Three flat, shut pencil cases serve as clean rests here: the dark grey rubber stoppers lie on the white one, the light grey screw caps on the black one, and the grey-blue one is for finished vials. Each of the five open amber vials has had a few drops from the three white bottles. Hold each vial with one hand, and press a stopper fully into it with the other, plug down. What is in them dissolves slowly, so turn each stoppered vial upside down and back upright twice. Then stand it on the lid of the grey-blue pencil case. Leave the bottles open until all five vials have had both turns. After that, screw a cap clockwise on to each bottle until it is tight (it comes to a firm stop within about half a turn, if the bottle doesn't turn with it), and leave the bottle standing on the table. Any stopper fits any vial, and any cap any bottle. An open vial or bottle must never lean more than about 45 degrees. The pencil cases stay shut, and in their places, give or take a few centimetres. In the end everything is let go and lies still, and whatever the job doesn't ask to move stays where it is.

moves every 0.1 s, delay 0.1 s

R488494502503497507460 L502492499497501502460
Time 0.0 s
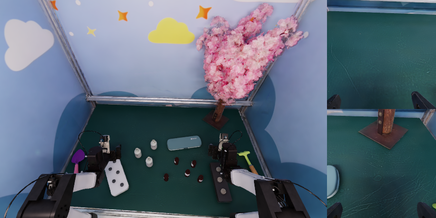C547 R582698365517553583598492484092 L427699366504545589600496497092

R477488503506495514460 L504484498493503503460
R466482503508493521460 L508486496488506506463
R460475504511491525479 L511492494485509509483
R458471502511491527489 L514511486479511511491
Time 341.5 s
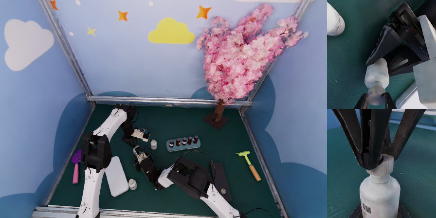C547 R461713361447528580583499555037 L459699364518594472479476405023

R498500499 L500501500502509499490
L500501500502509499490
L500501500502508499490
L500501500502508499490
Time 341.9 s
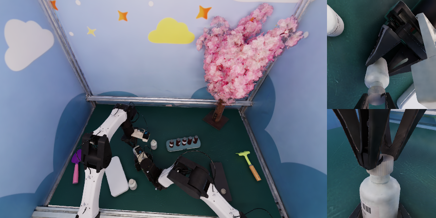C547 R461713361446528580583499556037 L459699364518594472477476406022

L500501500502507499490
R499500498499499500518 L500501500502507499490
R499500498499499500518 L500501500502507499490
R499500498499499500516 L500501500502506499490
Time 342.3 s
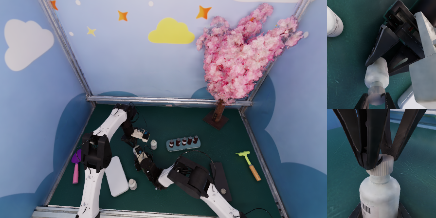C547 R460714360443530576580501560053 L459699364517594472472477407022

R504497502502504500500
R506495505503506500500
R506495506503506500500
R513488498503505500500 L501497502
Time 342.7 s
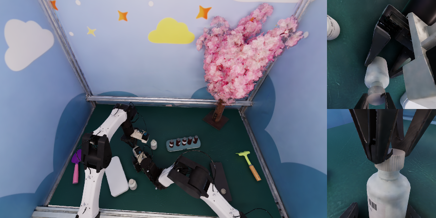C547 R459714360442531575579502561054 L459699363517594471468478408022

R519481489503505500500 L500493502503498501490
R525472480502504500500 L500494505505497503490
R523463477503503502500 L500494507506496504490
R518461479503502504500 L500495509507496505490
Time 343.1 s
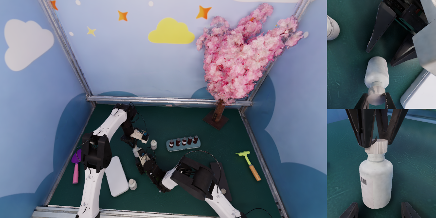C547 R466712355445533577581499559054 L459699363517594472468478408022

R524464485503502504500 L500494508509495506490
R531470489502502503500 L501493507510495506490
R537473491502502502500 L501493507511495507490
R538472497503502502500 L501492507511494507490
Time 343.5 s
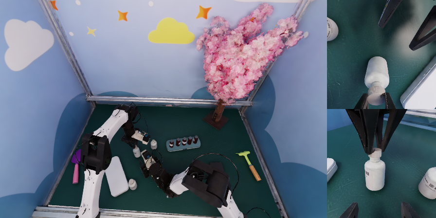C547 R474704348445532577581499559054 L460699363513596475467480408022

R539473502503502502500 L501492507511494506490
R538476504503501501500 L500492507511494506490
R538484508502500494500 L501492506512493506490
R537491511502499488500 L501491506513493507490
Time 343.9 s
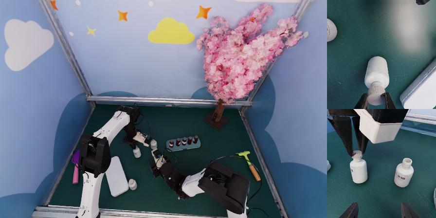C547 R490696348448532579583499555054 L460699361507598481467484407022

R525498509501499488500 L500491507511493505490
R526508509499499482500 L500491507512493505490
R530517510497498477500 L501491506512493505490
R538518512496498473500 L503491504513493506490
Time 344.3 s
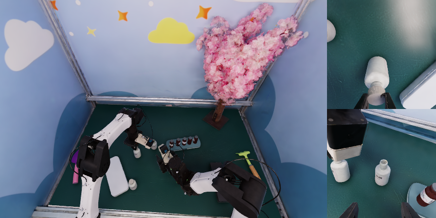C547 R498695352452537580584491554054 L461699360502599487467488406022

R544515514496498472500 L502491502513493506490
R530512507496497478500 L501491503511493504490
R529512503495496478500 L501491502508493502490
R532511502494496477500 L502491500506493501490
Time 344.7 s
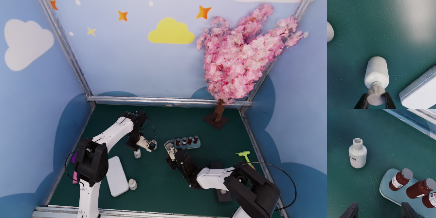C547 R511699356464550578581475553054 L462700359495600495467493406022

R526506502495496481500 L502491500506494500490
R532503502494496481500 L501491501505493499490
R535504499492495480500 L501492502504493498490
R531504498493495482500 L501492502504493498490
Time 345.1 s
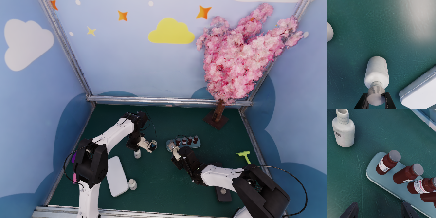C547 R521701357472562574574465557054 L462700359494600497467495406022

R534504495491495482500 L501493502504493498490
R536505490490494481500 L501493502504493498490
R534504490490494483500 L501494502504493498490
R536502487489493484500 L501495502504493498490
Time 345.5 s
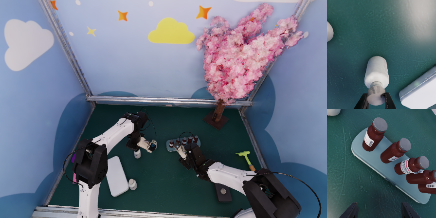C547 R533702355482572567567459561054 L462700359494600497467495406022

R537502483487492484500 L501496502503493498490
R534501482487492485500 L501497502503493498490
R535500477486492486500 L501498502503493498490
R535500473485491486500 L501499502503493498490
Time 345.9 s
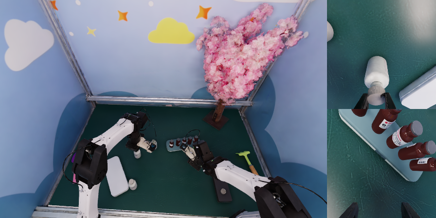C547 R546702351491581558559458569054 L462700359494600498467496406022

R535500471484492487500 L501500502503494498490
R534498468483491488500 L501500502503493498490
R532498465482490489500 L501500503503493498490
R533497461482490490500 L501500503502494498490
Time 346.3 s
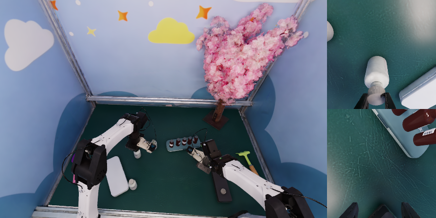C547 R557702343498589546552462577054 L462700358494600498467496406022

R530495457481490491500 L501500503502494498490
R528494454480490493500 L502500503502494498490
R527493453479490494500 L502500503502494498490
R519496462483491496500 L502499503502494498490
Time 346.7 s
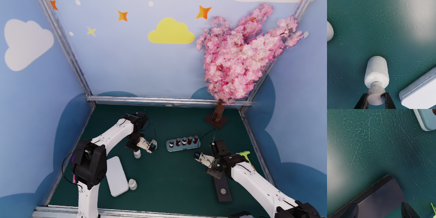C547 R565700334502594534546469583054 L462700358494600498467496406022

R516495459483491497500 L501500503502493498490
R514493455482491498500 L502499503502494498490
R517489451481491499500 L502500503502494498490
R512491460484492500500 L502500503502494498490
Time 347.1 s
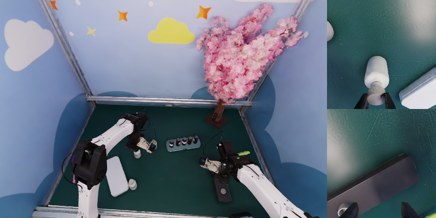C547 R571698324504598521541479589054 L462700358494600498467496406022

R509498460484492501500 L501500503502493498490
R507503460484492501500 L501500503502493498490
R507505460485493501500 L502500503502494498490
R504505466487494501500 L502500502502494498490
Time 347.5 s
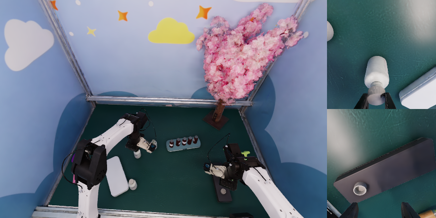C547 R575697315503599511538489592054 L462700359494600498467496406022

R501511473489495502500 L502500503502494498490
R500514480491496502500 L501500503502493498490
R499516483492496502500 L502500503502493498490
R498514487494497502500 L502500503502494498490
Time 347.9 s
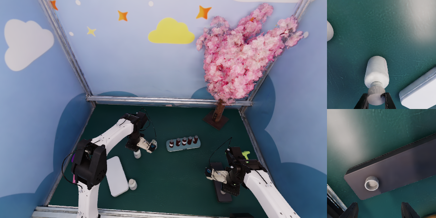C547 R576699311503600506536494593054 L462700359494600498467496406022

R498512490495497502500 L502500502502494498490
R498512491495497501500 L502500503502493498490
R498512491495497501500 L502500503502494498490
R498512491495498501500 L502500503502493498490
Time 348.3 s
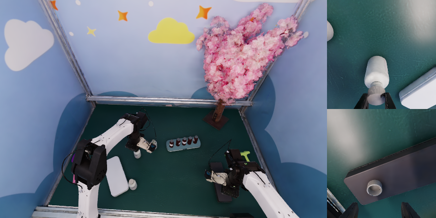C547 R576703310502600505535495594054 L462700359494600498467496406022

R499510491495498501500 L502500503502494498490
R499506491495498501500 L502500503502493498490
R498504491495498501500 L502500503502494498490
R498503491495498501500 L502500503502494498490
